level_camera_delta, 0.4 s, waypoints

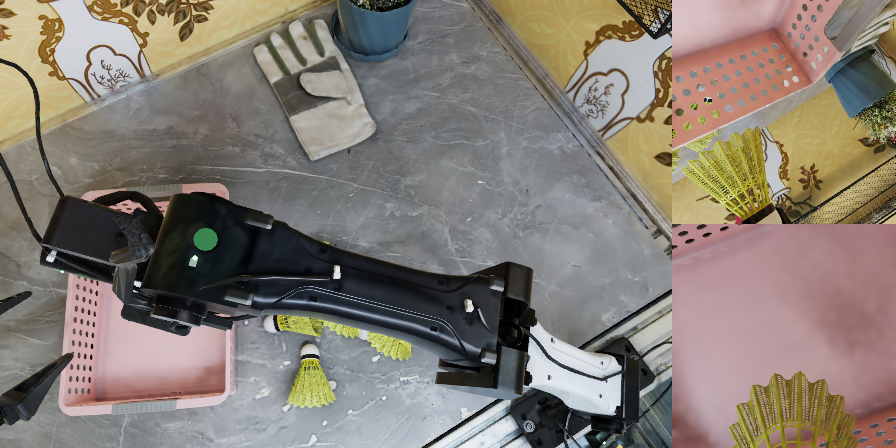R -189 559 123, -39 91 12, 26 -2 96, 25. L -316 552 68, 53 53 66, -40 -54 74, 79. Camera 745, 0 95 33, 100 0 0

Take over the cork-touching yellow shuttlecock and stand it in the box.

R507510489497497495495 L500499498500499498501
